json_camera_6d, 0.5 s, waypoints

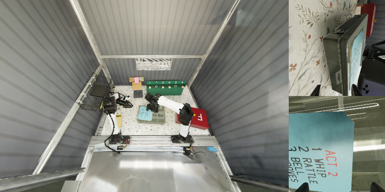R 73 164 856, -12 61 78, 98 21 -1, 72. L -150 121 944, 90 37 24, 40 -46 -79, 37. Camera 897, -2 -61 -79
{"right": {"position": [0.073, 0.164, 0.856], "rotation": [0.177, -0.761, 0.624, 0.977, 0.215, -0.015], "gripper": 0.072}, "left": {"position": [-0.150, 0.121, 0.944], "rotation": [0.177, -0.806, 0.564, 0.401, -0.464, -0.789], "gripper": 0.037}}

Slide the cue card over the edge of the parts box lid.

{"right": {"position": [0.071, 0.166, 0.858], "rotation": [0.170, -0.771, 0.613, 0.977, 0.213, -0.003], "gripper": 0.071}, "left": {"position": [-0.148, 0.120, 0.934], "rotation": [0.157, -0.771, 0.617, 0.359, -0.538, -0.763], "gripper": 0.036}}
